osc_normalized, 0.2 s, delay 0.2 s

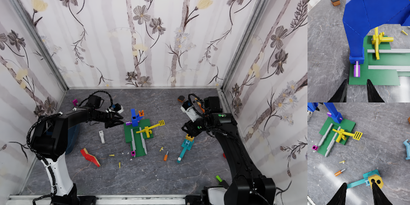R 298 -222 205, 39 44 -81, 62 -77 -12, 38. L 413 127 86, 18 -78 -59, -97 -23 1, 27. Camera -128 -65 903, 64 0 -77, 0 -100 0

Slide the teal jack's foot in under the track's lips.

[-0.031, 0.009, -0.030, -0.021, 0.073, -0.137, 0.16, -0.068, 0.094, 0.128, 0.031, 0.013, 0.085, 0.28]
